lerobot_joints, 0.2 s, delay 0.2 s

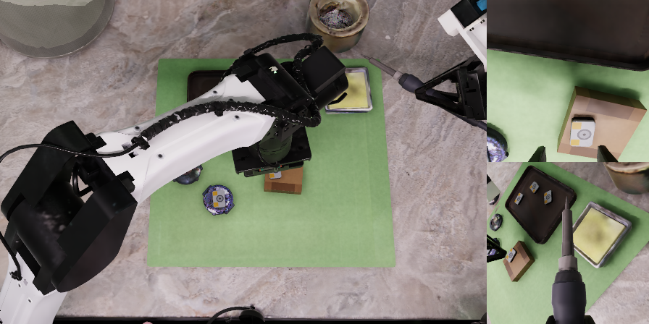R joints -11 105 72 -55 -51 -43, 350 -240 124, 18 76 -63, 60 -59 -54, 18. L joints -49 125 99 -63 0 -61, 271 -24 51, 2 -2 -100, 19 -98 3, 37. Camera 0 5 859, 32 1 -95, 0 -100 -1
{"right_j1.pos": -10.7, "right_j2.pos": 105.0, "right_j3.pos": 71.9, "right_j4.pos": -55.4, "right_j5.pos": -51.2, "right_j6.pos": -43.0, "right_grip.pos": 19, "left_j1.pos": -49.3, "left_j2.pos": 125.2, "left_j3.pos": 99.3, "left_j4.pos": -62.6, "left_j5.pos": 0.4, "left_j6.pos": -61.2, "left_grip.pos": 39}

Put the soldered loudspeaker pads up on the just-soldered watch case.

{"right_j1.pos": -10.7, "right_j2.pos": 105.0, "right_j3.pos": 71.9, "right_j4.pos": -55.4, "right_j5.pos": -51.2, "right_j6.pos": -43.0, "right_grip.pos": 0, "left_j1.pos": -50.7, "left_j2.pos": 128.5, "left_j3.pos": 102.5, "left_j4.pos": -63.4, "left_j5.pos": 0.2, "left_j6.pos": -58.5, "left_grip.pos": 38}
